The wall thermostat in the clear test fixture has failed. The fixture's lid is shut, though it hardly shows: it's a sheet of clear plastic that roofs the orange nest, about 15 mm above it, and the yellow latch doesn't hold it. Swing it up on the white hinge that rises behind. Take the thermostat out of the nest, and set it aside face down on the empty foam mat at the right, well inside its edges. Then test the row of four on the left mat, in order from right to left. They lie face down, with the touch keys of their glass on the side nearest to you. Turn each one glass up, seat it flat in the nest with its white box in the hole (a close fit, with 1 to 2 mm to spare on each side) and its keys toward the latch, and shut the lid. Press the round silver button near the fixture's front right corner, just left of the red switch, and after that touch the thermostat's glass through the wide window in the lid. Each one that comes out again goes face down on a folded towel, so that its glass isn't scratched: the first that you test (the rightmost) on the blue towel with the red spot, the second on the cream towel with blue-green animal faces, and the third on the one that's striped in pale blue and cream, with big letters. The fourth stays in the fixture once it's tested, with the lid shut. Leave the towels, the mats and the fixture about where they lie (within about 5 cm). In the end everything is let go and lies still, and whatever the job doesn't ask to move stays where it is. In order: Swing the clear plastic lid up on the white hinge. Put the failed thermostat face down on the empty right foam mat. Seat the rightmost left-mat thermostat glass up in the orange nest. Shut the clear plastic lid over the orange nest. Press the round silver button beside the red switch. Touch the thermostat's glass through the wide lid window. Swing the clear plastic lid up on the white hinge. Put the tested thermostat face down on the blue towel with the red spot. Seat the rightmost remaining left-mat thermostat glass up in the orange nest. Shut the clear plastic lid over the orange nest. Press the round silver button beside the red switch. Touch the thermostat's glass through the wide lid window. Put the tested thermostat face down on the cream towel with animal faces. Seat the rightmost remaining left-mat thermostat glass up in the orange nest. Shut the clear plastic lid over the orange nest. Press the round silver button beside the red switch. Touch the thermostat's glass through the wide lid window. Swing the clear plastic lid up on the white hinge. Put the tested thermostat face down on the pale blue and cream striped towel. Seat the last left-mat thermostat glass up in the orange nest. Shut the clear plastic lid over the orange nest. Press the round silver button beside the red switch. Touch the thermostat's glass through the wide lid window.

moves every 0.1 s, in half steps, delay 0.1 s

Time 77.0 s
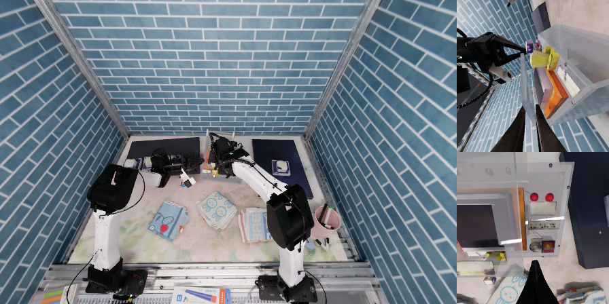C550 R505672364506588547599501486000 L474666374599500517492590542016

R503536503492502498500 L506540508
R504540506494502498500 L506540508495500503500
R504542508494502498500 L506540506493500502500
R501538509 L506540508493500502500
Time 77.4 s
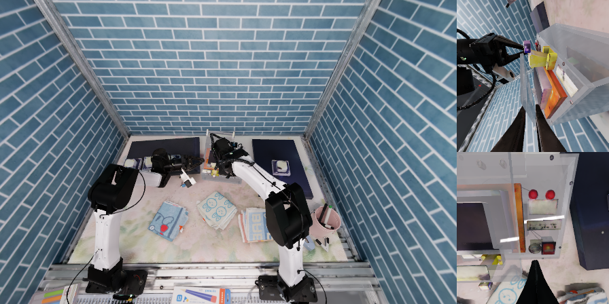C550 R506674365506588547599501486000 L474667374599500517492590544016

R500538506 L505536504493500502500
R501536503 L504524501493500502500
R502532501 L503512497
R502530501 L503506499
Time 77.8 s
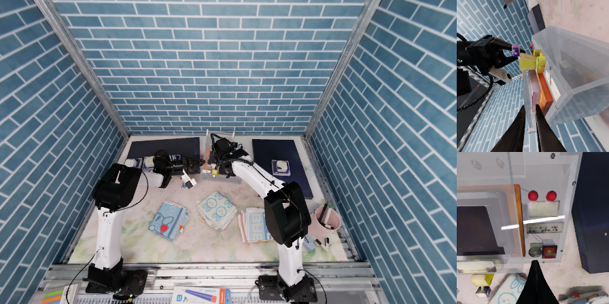C550 R506675366506588547599501486000 L474671375599501517492590542016

R501530498494500498500 L503506499
R501530498494500498500 L503504499
R501526496494500498500
R503520497
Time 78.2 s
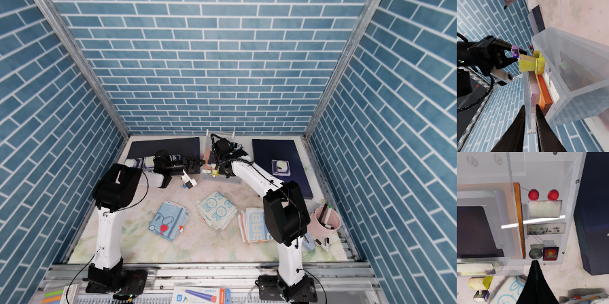C550 R506677366506589546599501486000 L475671375599501517492591541016

R504512495
R503508497
R501504496
hold
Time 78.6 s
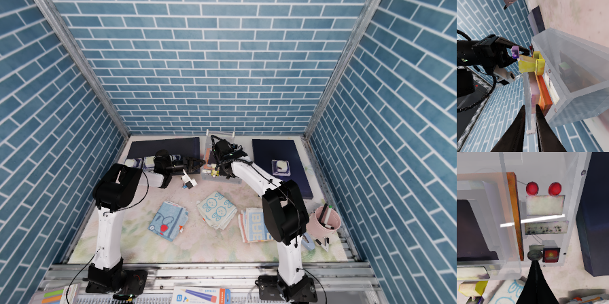C550 R506678366506589545599500485000 L475671375599502516492591541016

hold
R501502498
R501504498
R501510498499500497500
R500512500497500497500
R502518501
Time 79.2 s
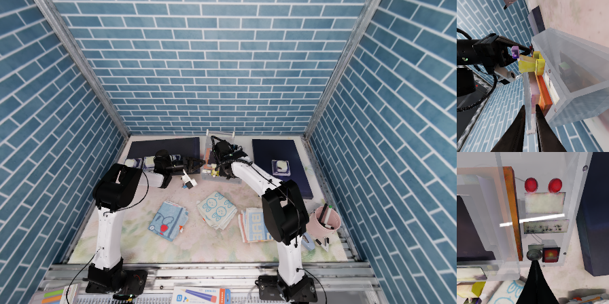C550 R506679365507590544599500485000 L475671375599502516492591541016

R504522499495502496500
R506526496493502496500
R510534495491502495500
R510534495491502495500
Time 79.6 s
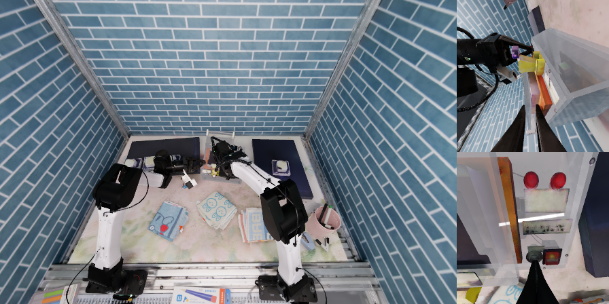C550 R506681366507590543599499485000 L475671375599502516492591541016

R513540492489502494500
R514546490488502492500
R516552490486502491500
R516554488486502491500
R519560487484502491500
R521566486484504491500
R521566486482504490500
R521566486482504490500
R521568486482504490500
R521568486482504490500
R521568486482504490500
R521568486482504490500
R521568486482504490500
R521568486482504490500
R521568486482504490500
R521568486482504490500
R521568486482504490500
R519548487486504491500
R515528486490504492500
R512492468489504494500
R509454452489504494500
R488426458496502494500
R466398474506502496500
R436386509521500500500
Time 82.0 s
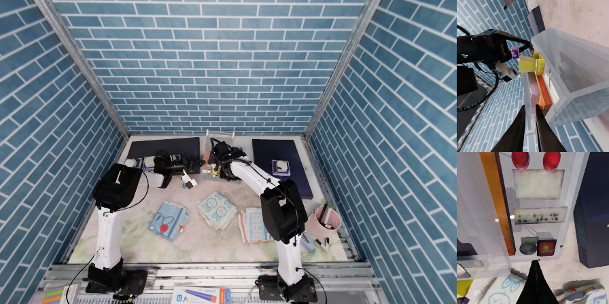C550 R506677361510592538599495485000 L475671375599502517492591541016

R430402528525502500500
R438432537524504497500
R462470527515506494500
R463484530513506494500
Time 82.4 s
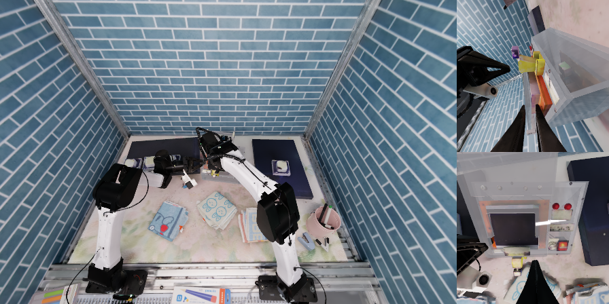C550 R493665368506586550599500487000 L475671375599502517492591541016

R461478536515506494500
R464470534516506497500
R479484527513504498500
R496502520508504496500
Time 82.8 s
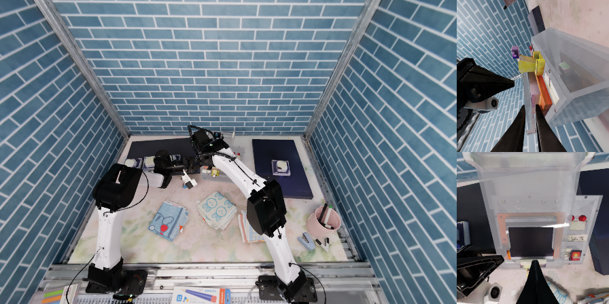C550 R488664373507584554599500487000 L475671375599502517492591541016

R501502517507504498500
R501510521507504498500
R503510524507504498500
R505510525507504498500
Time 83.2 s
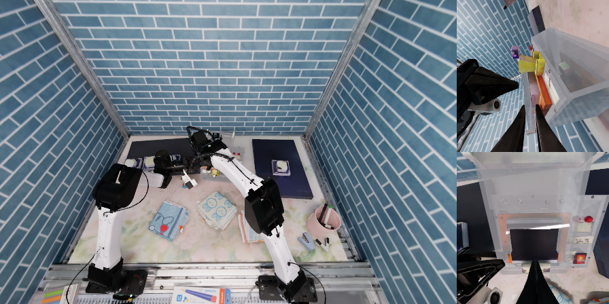C550 R487667374507583555599500487000 L475671375599502517492591541016

R506512521505504497500
R508510520505504497500
R507508517505502497500
R505508516
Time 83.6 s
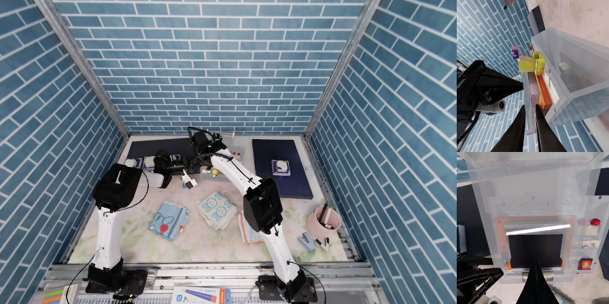C550 R487669376507583555599500486000 L475671375599502517492591541016

R506510515
R506510515
R505508512
R505506510
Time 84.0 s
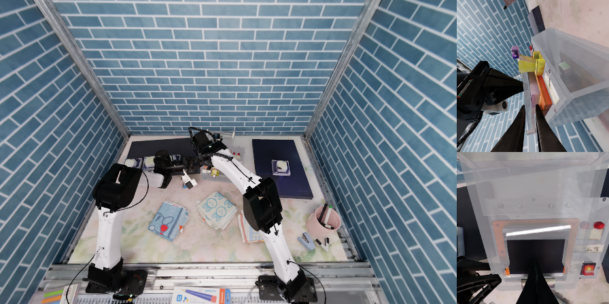C550 R487670378508583556599500486000 L475671375599502517492591541016

R504504508
R504504508
R504504508
R504504508
R504504508
R504504508
R504504508
R504504508
R503484505506504500500
R501466504508504502500
R501440490508504502500
R500416473505502504500
R499412470505502504500
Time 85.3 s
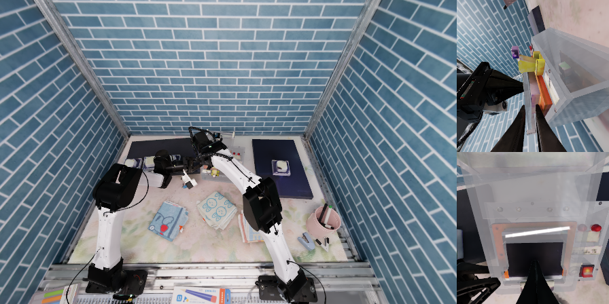C550 R488669378509582557599499486000 L475671375599502517492591541016

R523414455505502504500
R545416439508500502500
R548420438508500502500
R551422445515500507500
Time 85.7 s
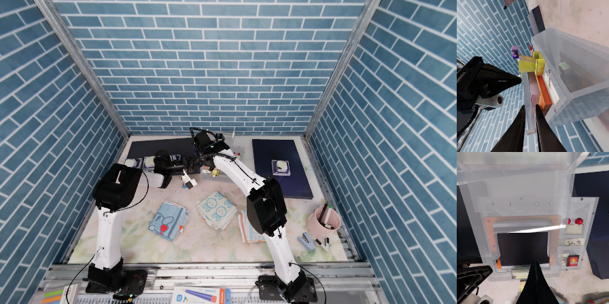C550 R494666371513583554599495485000 L475671375599502517492591541016

R553438452518500508500
R563462443518498504500
R546458462517498506500
R535458465523498507500 L497488495492500499512
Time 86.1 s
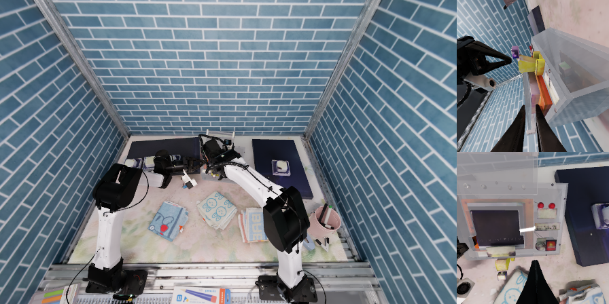C550 R504667362514581556599494485000 L475671375599502517492591541016

R529462461525498508500 L497474489484500497512
R537474445523498507500 L497460484480500496507
R528466459523498507500 L494438479468502494493
R515458473522498509500 L495408477463504490493
